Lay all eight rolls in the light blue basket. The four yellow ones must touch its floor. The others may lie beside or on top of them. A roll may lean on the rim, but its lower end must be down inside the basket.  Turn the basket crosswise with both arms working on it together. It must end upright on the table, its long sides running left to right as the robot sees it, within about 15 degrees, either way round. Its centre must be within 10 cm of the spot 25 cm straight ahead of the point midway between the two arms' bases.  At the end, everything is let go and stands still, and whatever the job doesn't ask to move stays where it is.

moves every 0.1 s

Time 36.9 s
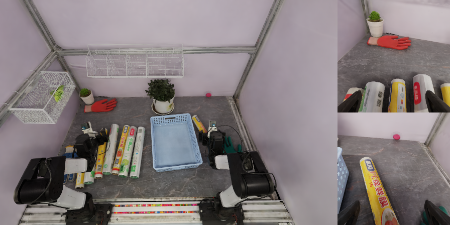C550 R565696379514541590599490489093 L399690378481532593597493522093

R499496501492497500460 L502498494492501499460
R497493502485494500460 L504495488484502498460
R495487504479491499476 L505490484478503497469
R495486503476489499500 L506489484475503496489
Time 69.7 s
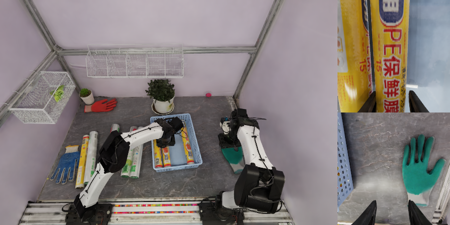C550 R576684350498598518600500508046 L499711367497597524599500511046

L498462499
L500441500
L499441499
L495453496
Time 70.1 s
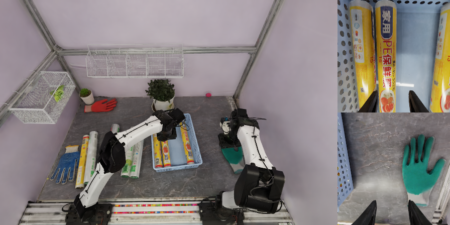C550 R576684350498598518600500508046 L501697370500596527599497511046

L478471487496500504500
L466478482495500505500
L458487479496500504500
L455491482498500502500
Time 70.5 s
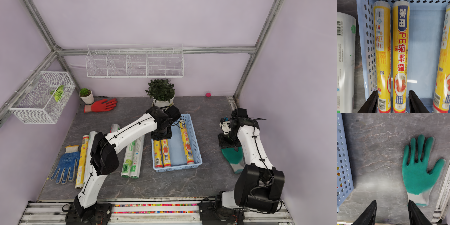C550 R576684350498598518600500508046 L491687364496597524599501511046

L455497486
L460501490500499499500
L463503491
L465503491
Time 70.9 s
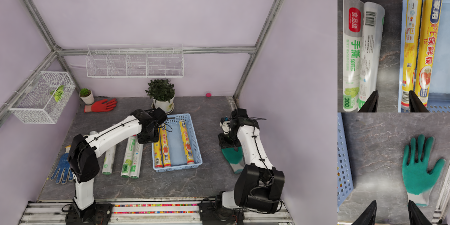C550 R576684350498598518600500508046 L478685359494597523599503513046

L464502491
L464502491501500498500
L463502490
L463503490
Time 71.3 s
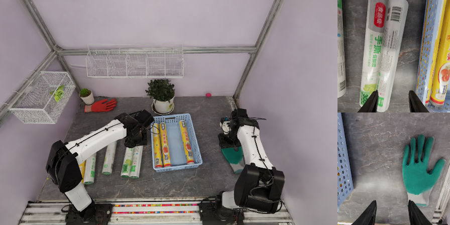C550 R576684350498598518600500508046 L463684353495597523599502515046

L463504489
L463504489500500499500
L463504488
L462504488
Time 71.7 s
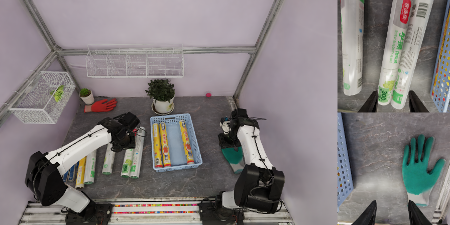C550 R576684350498598518600500508046 L449684349495597524599501517046

L462504488
L462505487
L463505487499502499500
L463505486
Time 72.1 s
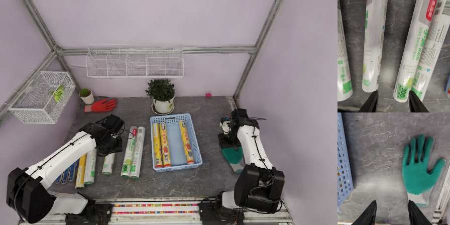C550 R576684350498598518600500508046 L435683344495597525598500518046

L463505486
L463506486498503500500
L462506484497503500500
L462507483497503500500
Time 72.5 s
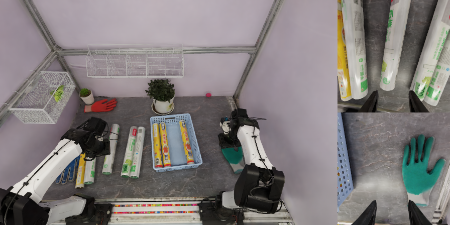C550 R576684350498598518600500508046 L423682341495596526598500521046

L462507482497504500500
L463506482497505500500
L464506483496505499500
L465506484496505499500
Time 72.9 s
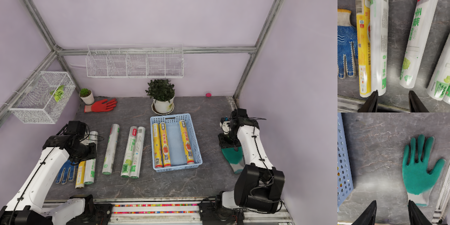C550 R576684350498598518600500508046 L407681335493596526597501524046

L466507483496506499500
L469507484497507498500
L480507489498507498500
L485506492498508498500
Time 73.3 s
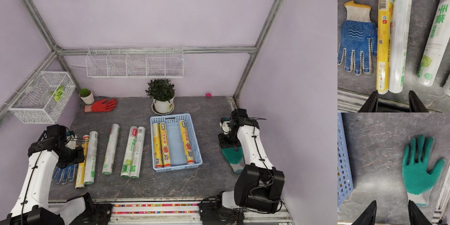C550 R576684350498598518600500508046 L395681331492597525597502525046

L488507494498507497500
L487506494498505497500
L488506495499504497500
L492506497499505497500
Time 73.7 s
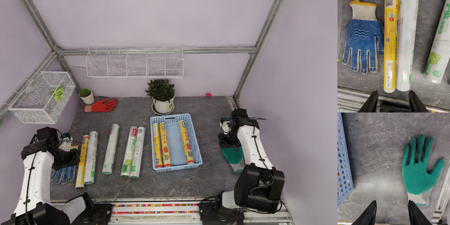C550 R576684350498598518600500508046 L390681328492597524597502523046

L494506499499504497500
L495506500499504497500
L495505500499503497500
L494505500500502497500
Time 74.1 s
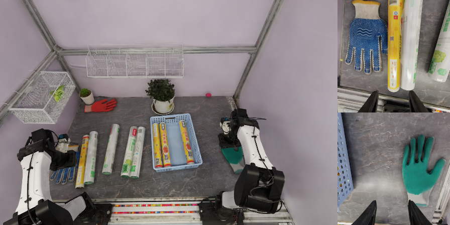C550 R576684350498598518600500508046 L388682327492597523598503521046

L494504501500502497500
L496504502500502496500
L499504504500502496500
L501503505500502497500
